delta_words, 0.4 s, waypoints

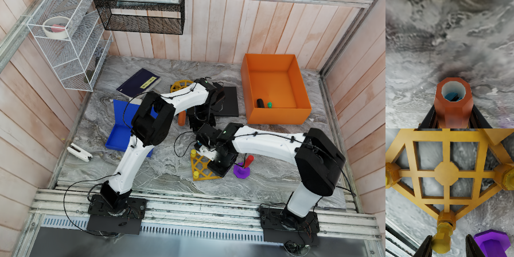R 113 841 332, -1 100 -1, 61 1 79, 37. L 48 871 503, 1 98 -18, 99 1 11, 29. Camera 894, 1 85 52, 100 -1 0

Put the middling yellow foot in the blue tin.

R up 1 near 2 tipnear 1 cw 56 open 1 L left 1 away 1 tipaway 0 close 10
